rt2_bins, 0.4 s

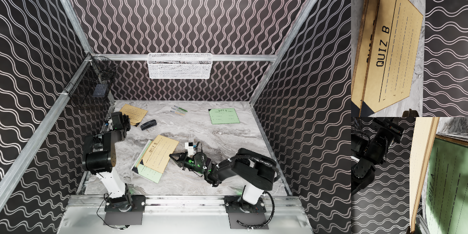R 213 73 124, 43 89 -15, -7 -14 -99, 3. L 486 382 105, 86 10 -50, 50 -1 86, 1. Camera -118 53 879, 63 0 -78, 0 -100 0

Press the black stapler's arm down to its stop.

0 210 104 127 137 120 84 255 147 88 131 134 172 28 254
